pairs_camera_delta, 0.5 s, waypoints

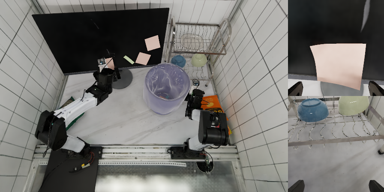R 312 -41 1017, 13 -58 80, 99 14 -6, 93. L -216 -157 898, -15 -67 72, 98 -20 2, 92. Camera 955, 0 -48 -88

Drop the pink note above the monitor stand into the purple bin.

R: position x=+0 y=+0 z=+0 | L: position x=-2 y=-24 z=+21 rotation rx=+0.2 ry=+0.3 rz=+0.3 grip=+1
